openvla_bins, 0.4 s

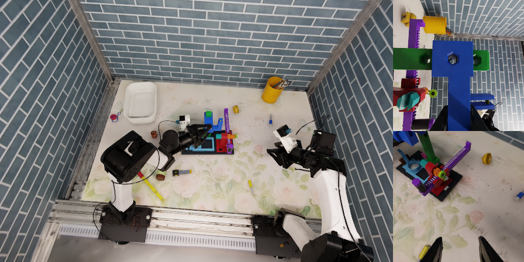R 306 70 811, -47 -17 87, 79 -51 33, 43. L 52 -10 870, 87 -45 22, -6 -53 -85, 24. Camera 911, 2 -51 -86

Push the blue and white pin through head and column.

141 110 150 133 146 153 119 128 128 128 128 128 128 66
